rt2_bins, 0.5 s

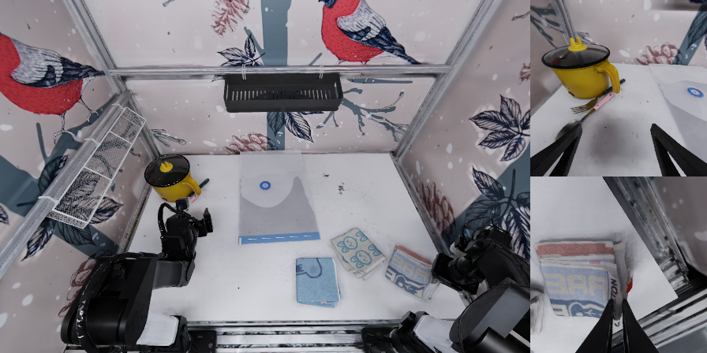R 156 -464 59, 13 -10 -99, -61 -79 0, 9. L 369 314 100, 94 11 -33, 12 -99 1, 91. Camera -51 63 796, 64 0 -77, -1 -100 -1

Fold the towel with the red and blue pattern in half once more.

0 136 138 163 110 139 128 255 128 128 128 128 128 128 0
